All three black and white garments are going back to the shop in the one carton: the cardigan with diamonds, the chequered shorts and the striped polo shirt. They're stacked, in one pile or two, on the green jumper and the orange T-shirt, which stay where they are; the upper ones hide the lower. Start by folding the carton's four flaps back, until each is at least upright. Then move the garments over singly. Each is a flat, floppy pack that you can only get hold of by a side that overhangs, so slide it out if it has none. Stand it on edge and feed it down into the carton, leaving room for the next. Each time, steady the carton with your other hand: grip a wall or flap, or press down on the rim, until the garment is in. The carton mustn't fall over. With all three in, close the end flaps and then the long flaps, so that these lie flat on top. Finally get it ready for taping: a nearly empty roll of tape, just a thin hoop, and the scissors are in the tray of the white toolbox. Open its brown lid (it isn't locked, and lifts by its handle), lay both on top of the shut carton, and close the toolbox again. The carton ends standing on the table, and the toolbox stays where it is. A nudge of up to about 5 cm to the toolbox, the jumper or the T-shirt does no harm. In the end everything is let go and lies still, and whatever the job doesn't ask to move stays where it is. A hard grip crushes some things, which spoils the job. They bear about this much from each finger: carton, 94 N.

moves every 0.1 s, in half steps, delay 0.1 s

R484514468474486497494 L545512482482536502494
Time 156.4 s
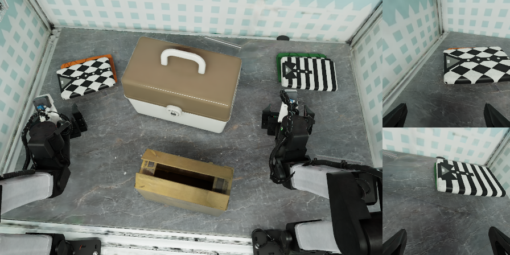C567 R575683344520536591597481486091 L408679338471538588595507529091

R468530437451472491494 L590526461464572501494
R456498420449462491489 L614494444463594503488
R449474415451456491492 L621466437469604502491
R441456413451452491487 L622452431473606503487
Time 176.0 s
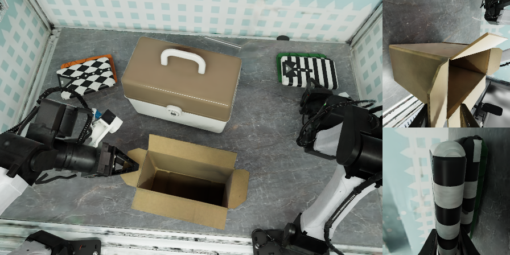C567 R600688369510518598497598483021 L467651290578562492561422487036

R481430489491486493490 L506496515508498503464
R468396482498474482490 L507500511506498501464
R448396451500456468480 L505502507502498500486
R432414420499442460481 L502506502
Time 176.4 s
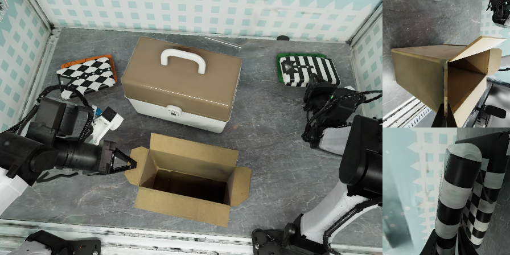C567 R597676367502520598504598480019 L468651292578563495562423484002

R420420389500432452481 L502504502
R416414374503426446481 L502504502
R412394369510422443490 L502504502
R410382369516420442490 L502504502
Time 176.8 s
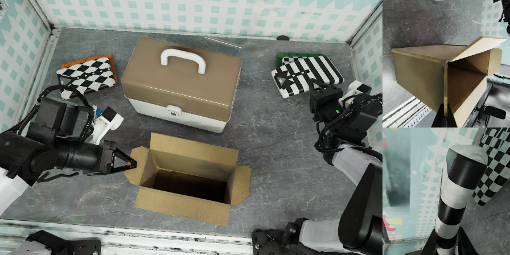C567 R588663352481521596529594485019 L468651292577563495562423485002

R414390374515424446490 L502504500
R419396382513428449490 L500504500
R422402391512434453490 L500506500
R426410391512438457490 L498506500
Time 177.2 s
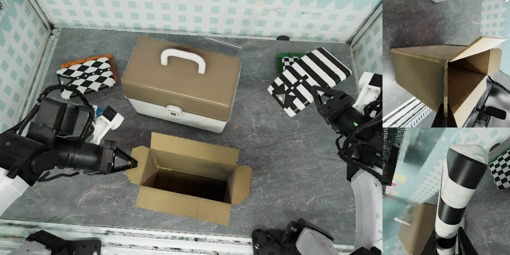C567 R579643335457522588557582507019 L469650292578563495562423485002

R427422394509442459490 L498506498
R429428394507444463490 L498504498
R427430396505446460490
R427432398505446460490
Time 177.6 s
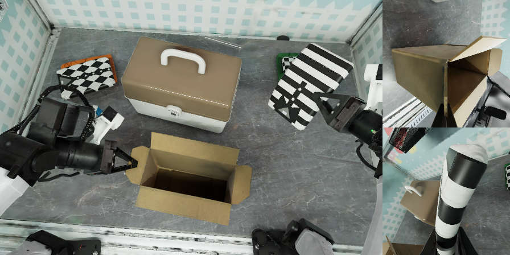C567 R571627321442532575573561530019 L469651292578563495562423485002

R422438405502446454490
R417440410501448448490
R396450416502446442490
R384462418504448438490
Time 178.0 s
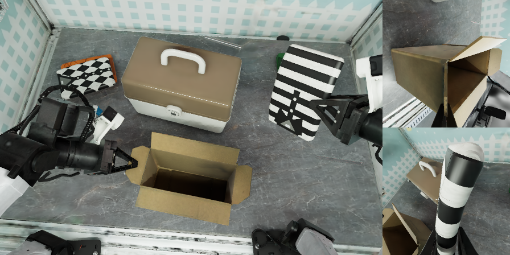C567 R562616311436544563577541550019 L469651292578563495561423485002

R383484426502452442490
R392496433503460446490
R401504442503464450490
R402510451505466450490
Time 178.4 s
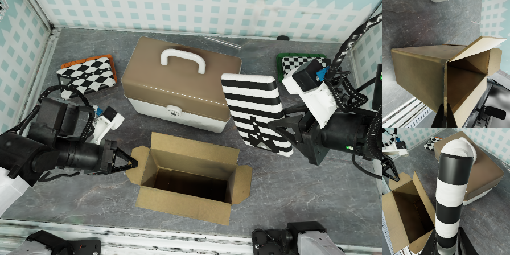C567 R536613297433565536557513581019 L469651292578563495561423485002

R396506460506464454490
R392504464508464457490
R410500480508474467490
R427498486507482477490
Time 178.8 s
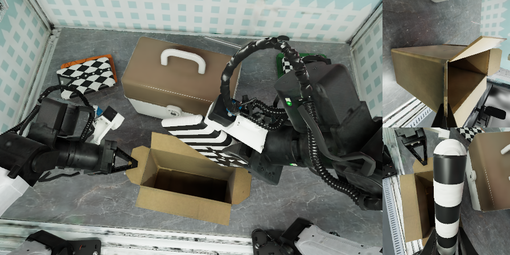C567 R513614288441579518529500596019 L469651292578563495561423485002

R471492494506496489490
R498482498504504499490
R510486499502506502490
R508488499502506502490
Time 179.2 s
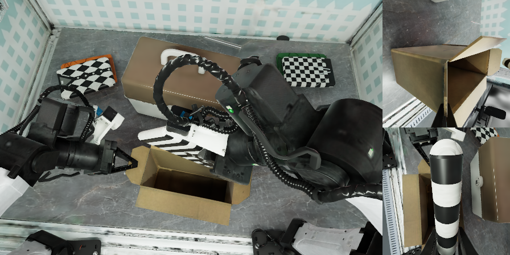C567 R509615288446582518526496597019 L469651292578563495561423485002

R506488499501506504490
R504486499501506504490
R504486497501504504490
R503488496
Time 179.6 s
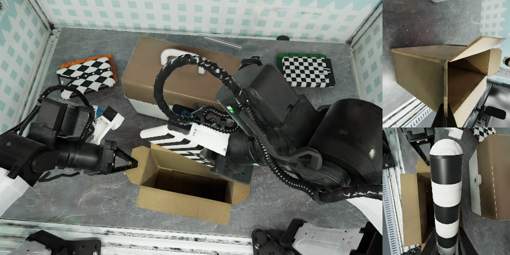C567 R510614288446582519528496596019 L469651292578563495561423485002

R503492496
R503496496
R503498496
hold
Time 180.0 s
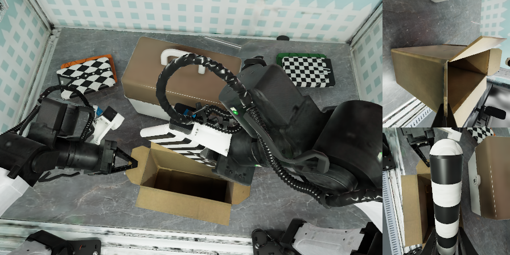C567 R510613288446582520528496596019 L469651292578563495561423485002

hold
hold
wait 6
R500528500488488496490
R502552498479478491490
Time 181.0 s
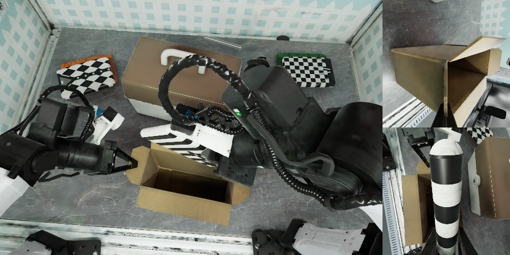C567 R510614287445582519528496596019 L469651292578562495561423484002

R502586502474480482490
R501604508473486474490
R489618505476488469490
R479618503482492465490
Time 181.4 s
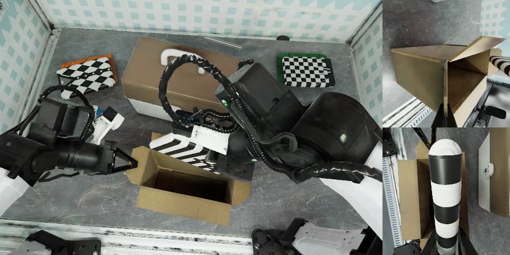C567 R512626289454589507524504597019 L469651292578562495561422484002

R469614506488492468490
R460608511492494469490
R457608519495498475490
R457612519497500479490
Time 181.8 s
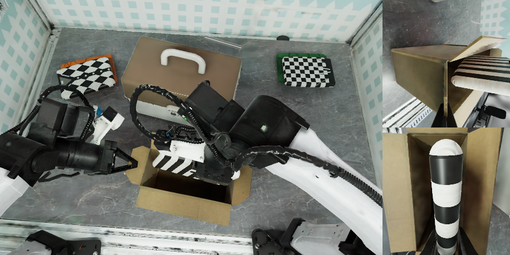C567 R508644288471596498519508598019 L469651292578562495561422484002

R474614511498500484490
R487612506498502486490
R498596502496502487490
R502582498495502489490
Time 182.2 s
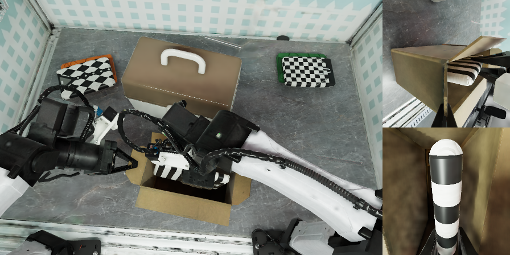C567 R505662288481598495519508598019 L469651292578562495561422484002

R500550500497502494490
R500528500
R500514502
R502512500
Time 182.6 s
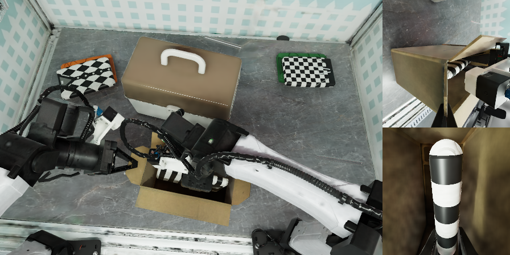C567 R505668289482598495520508598019 L469651292578562495561422484002

R517510490491500489514
R531508480488500482511
R520472483487506488510
R509438491490514497500
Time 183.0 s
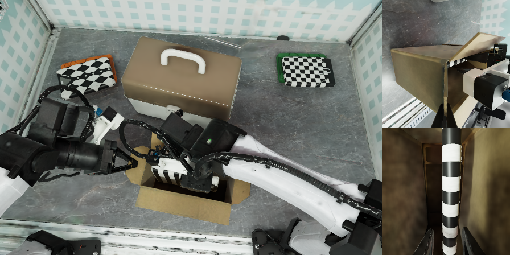C567 R506669287485599493520510597029 L469651292578563495561422485002

R511394491494532515500
R528372484496546532500
R556372473494550542500
R568370475495552552500
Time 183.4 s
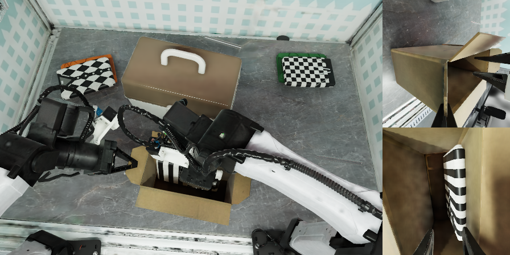C567 R506655288474597497532511594029 L469651292578563495561422485002

R584400489493550556500
R595436498487546555500
R614468523489550555500
R618474542494554560500
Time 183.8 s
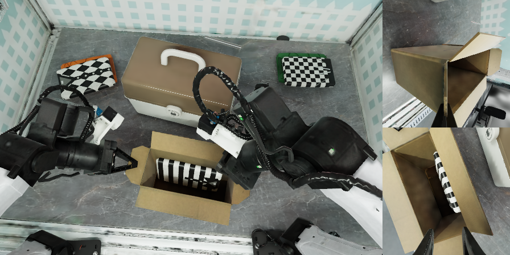C567 R525639290447584513559526577029 L469651292578563495561422485002

R622478569504562563506
R619478588514566564506
R623494609520568565505
R627506624524572566500
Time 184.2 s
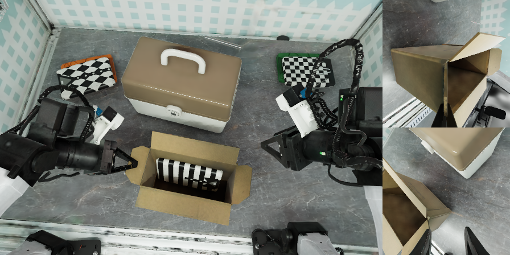C567 R552639304440567544580545539035 L469651292578563495561422485002

R617526624524568564500
R607536625522566561500
R591536617525562558500
R586530614525560554500
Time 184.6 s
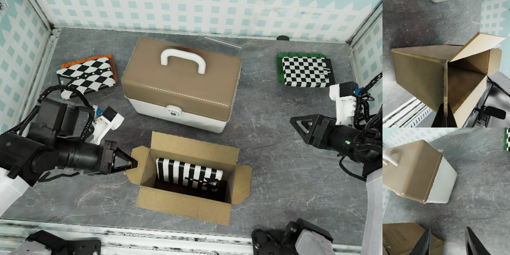C567 R569650319446551566575565511036 L469651292578563495561422485002

R582520610528558550500
R585512608530560548500
R591508605530562546505
R599506604530568546505
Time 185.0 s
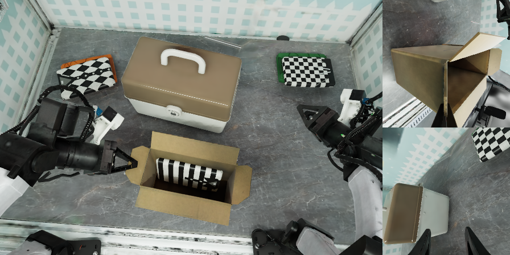C567 R579663332457537583555583491037 L469651292578563495561422485002

R605522607526574548500
R607540605521578551500
R600556602518574551500
R590564599514568548500
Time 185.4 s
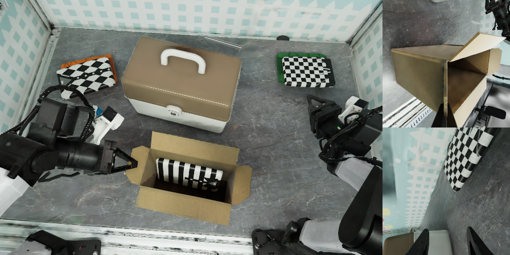C567 R593681348484531594520594473040 L469651292578563495561422484002

R575538587516554534500
R564510581519542521500
R545476556521528507500
R530470534518516500500
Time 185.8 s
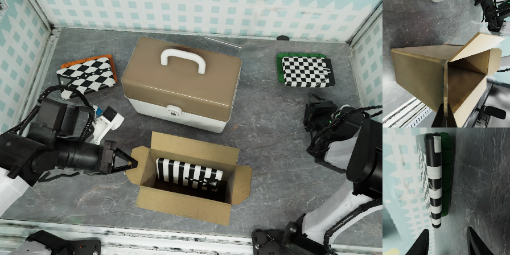C567 R601692358500530595497595470040 L469651292578562495561422484002

R520472517514510498500
R515478512510506497500
R513484510508504497500
R511486510507504495500
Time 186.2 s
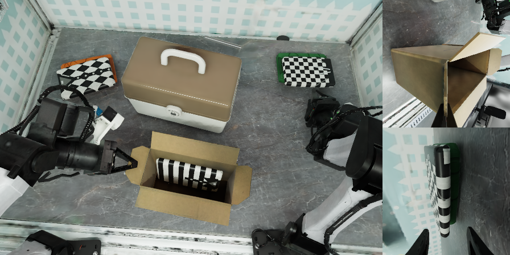C567 R602690359503527596495596473040 L469651292578562495561422484002

R509488509507502495500
R507492505
R504498503
hold
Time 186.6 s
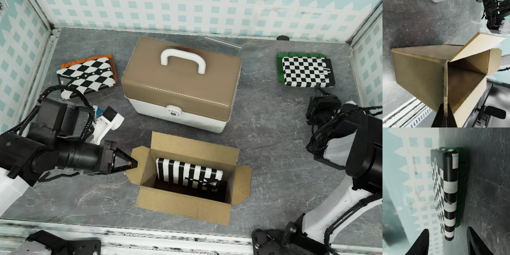C567 R603689360504524597496597476040 L469651292578562495561422484002

hold
hold
hold
R503518521498500500500
R506536543496502501500
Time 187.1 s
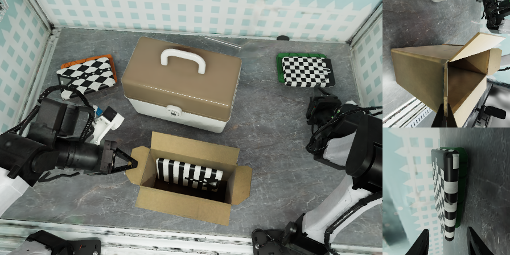C567 R603689361504524597496597477040 L469651292578562495561422484002

R507538557
R498532558
R495512556498500502500
R497502554500500502500
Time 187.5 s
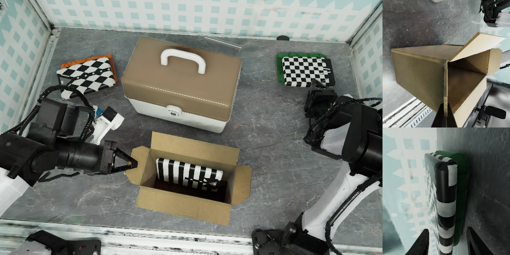C567 R605693371505523597498597477040 L469651292578562495561422484002

R496506534
R494514511493500505500
R492518499491500507500
R492516497493500505500
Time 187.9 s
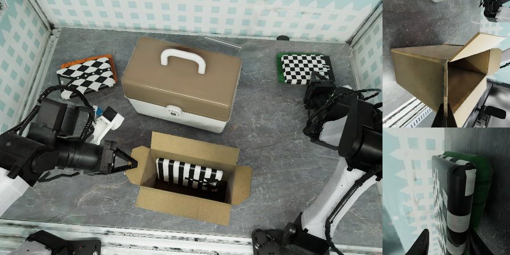C567 R605692376505521598499598479040 L469651292578562495561422484002

R494510497495500505460
R494506497495500505460
R494504497496500503479
R494504497496500503479
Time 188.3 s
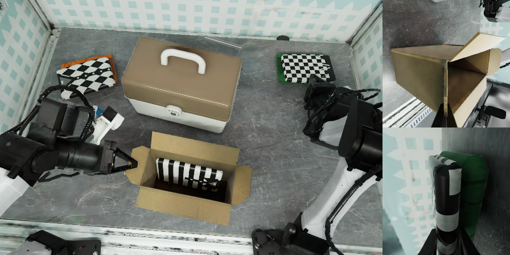C567 R605693376505522597498597478022 L469651292578562495561422484002

R489486494492496503479
R485468490485494504490
R470428482489482494490
R459392474496472485490
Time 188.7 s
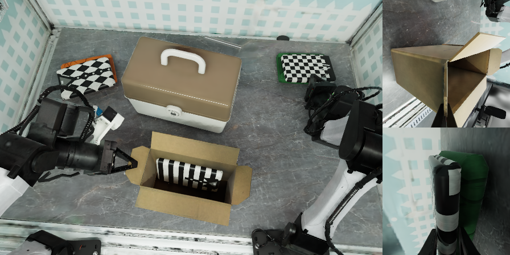C567 R604691375504527596497596473022 L469651292578562495561422484002

R439384444504454472490
R425396413505440464490
R413408380504430458490
R411408363504424454490
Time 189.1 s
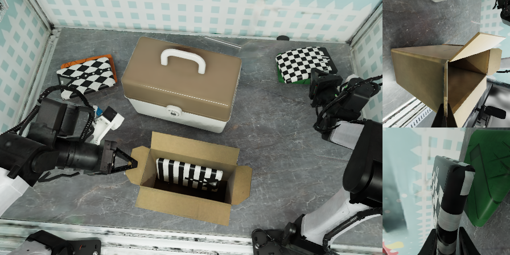C567 R596673366486526595516596476022 L469651292578562495561422484002

R408392357512420453490
R404382356516418452490
R403390360516422454490
R407396367514426457490
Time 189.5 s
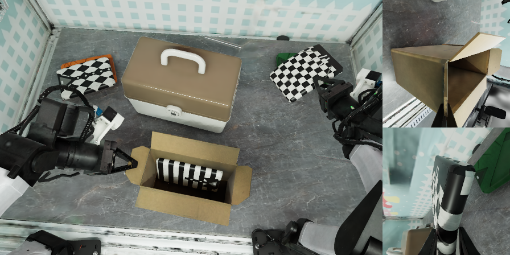C567 R586653346462526589546589494022 L469651292578562495561422484002

R413398378515430462490
R419404382515434464490
R421416383512438467490
R421422383510442471490
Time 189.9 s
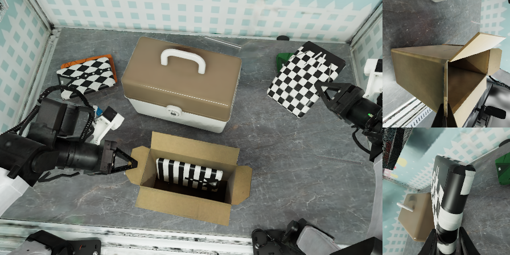C567 R579638334446530579563577514022 L469651292578562495561422484002

R417424382508442471490
R415422380508442471490
R410424389507442465490
R409428397507442459490
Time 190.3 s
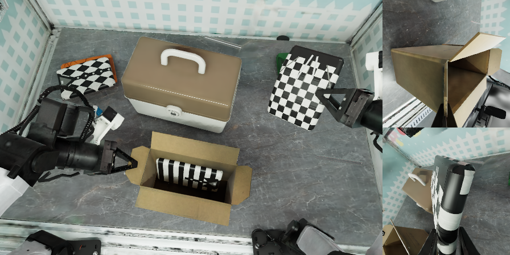C567 R571622320435540564573557538022 L469651292578562495561422484002

R389442397504440452490
R371456394503440448490
R359480395501442450490
R360490399505448450490
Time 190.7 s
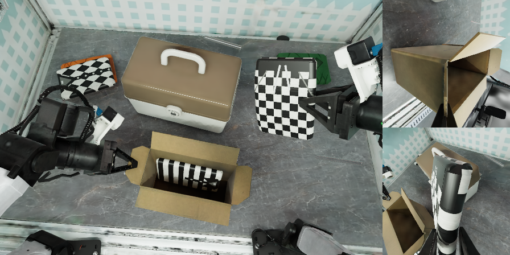C567 R554613310430554547569535564022 L469651292578562495561422484002

R371502408504454454490
R385506424506460458490
R393508441507464463490
R390506447508462467490
